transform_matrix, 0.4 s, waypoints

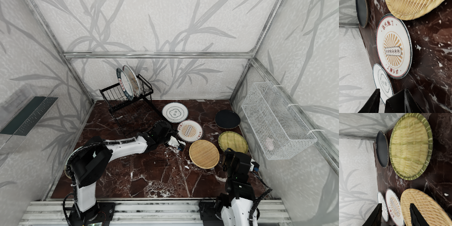R 239 -374 118, 81 -26 -52, -53 5 -85, 39. L 372 -99 88, 54 -59 -60, -46 39 -79, 34. Camera -49 -60 795, 64 0 -77, 0 -100 0
right matrix: -0.242 -0.532 0.811 0.239 -0.965 0.046 -0.258 -0.374 0.100 -0.845 -0.525 0.118; gripper: 0.039
left matrix: -0.706 -0.462 0.537 0.372 -0.706 0.393 -0.589 -0.099 0.061 -0.795 -0.604 0.088; gripper: 0.034

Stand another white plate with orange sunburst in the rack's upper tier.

right matrix: -0.250 -0.619 0.745 0.224 -0.967 0.121 -0.224 -0.399 0.048 -0.776 -0.629 0.068; gripper: 0.040
left matrix: -0.772 -0.410 0.487 0.366 -0.636 0.477 -0.607 -0.103 0.017 -0.778 -0.628 0.064; gripper: 0.035
